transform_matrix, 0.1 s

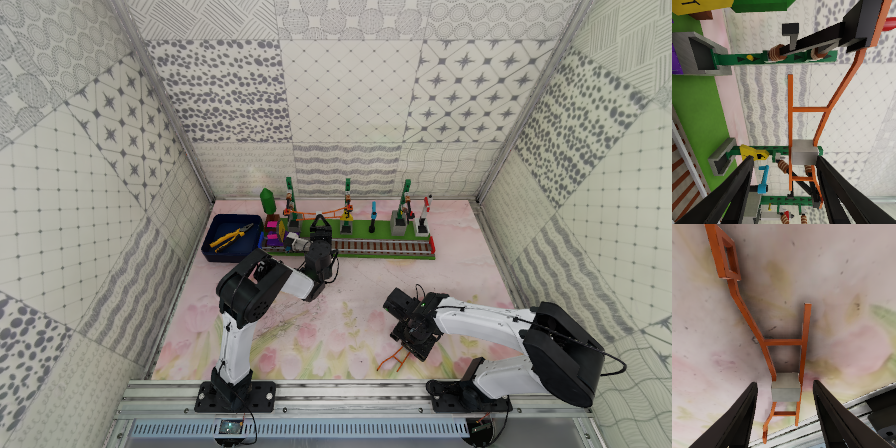R 125 -164 19, 0 1 -100, -65 -76 -1, 59. L 465 96 163, 100 7 -1, 2 -2 100, 65. Camera -135 44 878, 64 0 -76, 0 -100 0
right matrix: 0.763 -0.646 0.005 0.125 -0.646 -0.763 0.014 -0.164 -0.005 -0.013 -1.000 0.019; gripper: 0.059
left matrix: -0.072 0.016 0.997 0.465 0.997 -0.022 0.072 0.096 0.023 1.000 -0.015 0.163; gripper: 0.065

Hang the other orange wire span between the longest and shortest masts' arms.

right matrix: 0.759 -0.652 -0.002 0.126 -0.652 -0.759 -0.001 -0.167 -0.001 0.002 -1.000 0.016
left matrix: -0.074 -0.010 0.997 0.455 0.997 0.002 0.074 0.096 -0.003 1.000 0.010 0.179
